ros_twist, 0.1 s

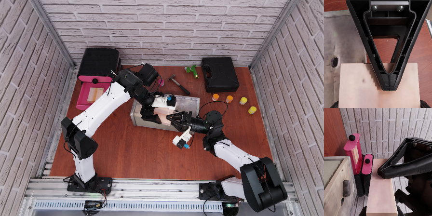R 259 -47 226, 21 98 -1, 2 1 100, 21. L 274 -10 236, -13 -55 -83, -98 20 2, 72. Camera -94 -28 961, 48 2 -88, 6 -100 1

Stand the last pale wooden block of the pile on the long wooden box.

right_twist: {linear: {x: 0.000, y: 0.000, z: 0.000}, angular: {x: 0.00, y: 0.00, z: 0.00}}
right_gripper: {position: 0.005}
left_twist: {linear: {x: 0.000, y: 0.000, z: 0.000}, angular: {x: 0.00, y: 0.00, z: 0.00}}
left_gripper: {position: 0.058}
